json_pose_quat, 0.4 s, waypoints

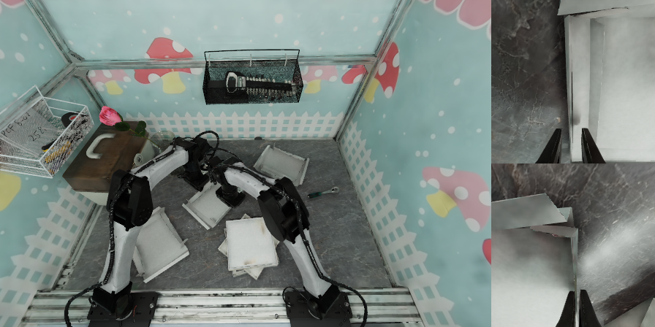R 341 -22 30, -1 0 -100, -64 -77 1, 4. L 415 122 42, -2 1 -100, -63 -78 1, 17. Camera -53 -79 796, 62 0 -78, 0 -100 0
{"right": {"position": [0.341, -0.022, 0.030], "rotation": [0.002, 0.941, -0.338, -0.006], "gripper": 0.004}, "left": {"position": [0.415, 0.122, 0.042], "rotation": [0.002, 0.943, -0.332, -0.013], "gripper": 0.017}}

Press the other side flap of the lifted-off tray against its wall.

{"right": {"gripper": 0.000}, "left": {"position": [0.418, 0.120, 0.041], "rotation": [0.000, 0.942, -0.335, -0.010]}}
